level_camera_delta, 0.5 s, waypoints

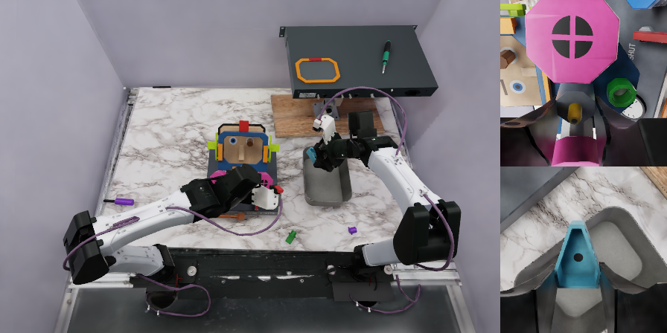R 233 808 491, -56 72 42, 61 2 79, 44. L -23 768 391, 40 68 61, -3 68 -74, 36. Camera 956, 0 87 49, 100 -1 0

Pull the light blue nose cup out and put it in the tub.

R540550533527506466486 L494503518505496502483
